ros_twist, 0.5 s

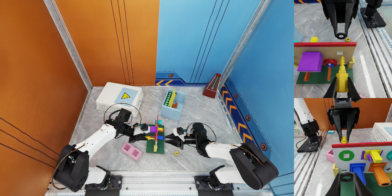R 197 -53 139, 6 98 -18, 100 -7 -2, 24. L 204 72 150, -7 -82 -57, -100 9 0, 18. Camera -127 61 900, 64 0 -77, 0 -100 0

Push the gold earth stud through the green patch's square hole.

right_twist: {linear: {x: -0.002, y: 0.001, z: 0.000}, angular: {x: 0.00, y: 0.00, z: 0.00}}
right_gripper: {position: 0.000}
left_twist: {linear: {x: -0.001, y: -0.021, z: -0.002}, angular: {x: 0.00, y: 0.00, z: 0.00}}
left_gripper: {position: 0.000}
